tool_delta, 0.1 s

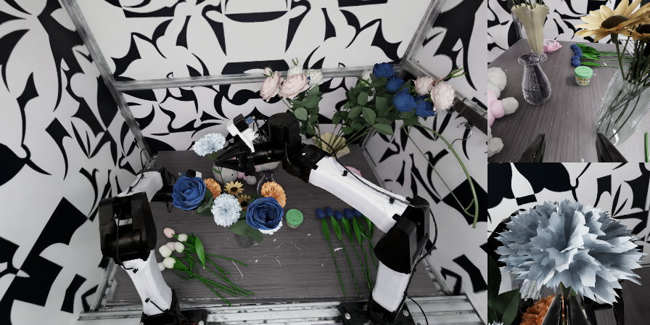R -79 420 383, -99 11 -12, -9 21 97, 3. L -138 638 423, 96 24 11, 12 -2 -99, 41. Camera 824, -2 74 67, 100 3 0

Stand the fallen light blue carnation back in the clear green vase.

R500491488510504497497 L499500500500499500501
